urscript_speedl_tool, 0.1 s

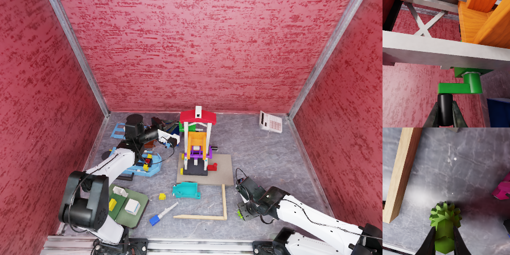R 235 845 261, -7 98 19, 94 0 34, 21. L -71 632 555, 79 15 60, -1 97 -23, 17. Camera 898, 0 76 65, 100 -1 0

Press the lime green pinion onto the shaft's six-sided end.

speedl(in_tool([0.009, -0.001, -0.031, -0.03, 0.00, -0.01]), a=5) # right
rq_move(255) # right
speedl(in_tool([0.022, 0.005, -0.003, -0.02, 0.12, -0.06]), a=5) # left
rq_move(255) # left
